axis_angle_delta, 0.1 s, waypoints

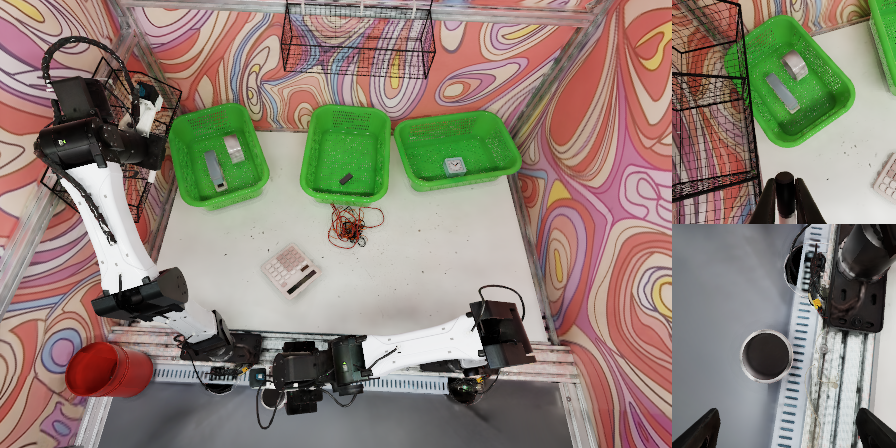R -75 113 131, -9 53 -85, 99 16 -1, 90. L 342 403 392, 63 3 -77, -17 -97 -18, 11. Camera -117 13 963, 46 1 -89, 4 -100 1

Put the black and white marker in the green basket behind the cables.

right position: -1.4 0.5 0.0; rotation: -0.80 -0.50 -0.34 1.5; gripper: 9.0
left position: -0.1 -1.5 0.8; rotation: 0.08 -0.36 0.93 3.2; gripper: 0.0
